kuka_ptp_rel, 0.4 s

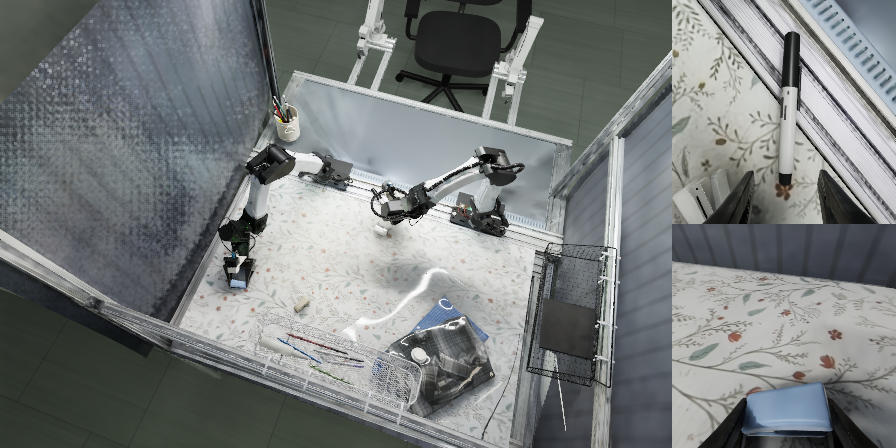R joints -27 131 62 41 -38 -18, 512 -442 15, 90 24 -37, 26 -97 0, 57. L joints -60 96 57 -40 29 65, 85 -9 55, -35 -38 -85, -78 62 4, 44. Camera 866 33 1448, -43 -14 -89, -32 95 0

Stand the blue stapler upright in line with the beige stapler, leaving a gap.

R: GRIP(52.6)
L: PTP_REL {A1 -0.15, A2 0.41, A3 0.10, A4 -0.75, A5 0.27, A6 0.63}
L: GRIP(43.5)
